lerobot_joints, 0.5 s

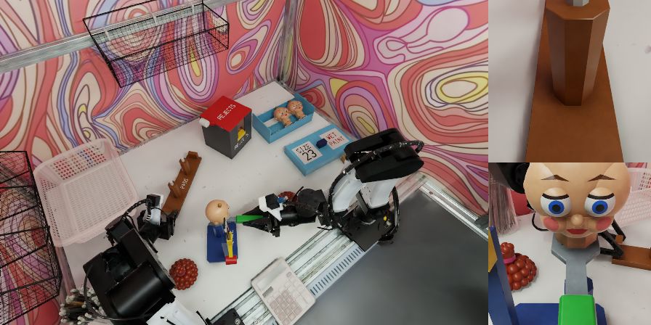R joints 66 102 18 79 7 1, 184 50 118, 52 85 -8, 85 -52 -1, 20. L joints 6 108 39 25 48 35, 395 229 31, 58 -67 -46, -76 -65 1, 58. Camera -49 218 805, 48 -33 -81, -59 -81 -1
{"right_j1.pos": 66.1, "right_j2.pos": 101.8, "right_j3.pos": 17.7, "right_j4.pos": 79.1, "right_j5.pos": 6.7, "right_j6.pos": 1.4, "right_grip.pos": 21, "left_j1.pos": 6.3, "left_j2.pos": 108.4, "left_j3.pos": 39.3, "left_j4.pos": 24.7, "left_j5.pos": 48.0, "left_j6.pos": 35.4, "left_grip.pos": 62}

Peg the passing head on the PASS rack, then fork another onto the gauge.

{"right_j1.pos": 66.1, "right_j2.pos": 101.2, "right_j3.pos": 17.7, "right_j4.pos": 79.0, "right_j5.pos": 6.7, "right_j6.pos": 1.1, "right_grip.pos": 0, "left_j1.pos": 6.3, "left_j2.pos": 108.4, "left_j3.pos": 39.3, "left_j4.pos": 24.7, "left_j5.pos": 48.0, "left_j6.pos": 35.4, "left_grip.pos": 63}
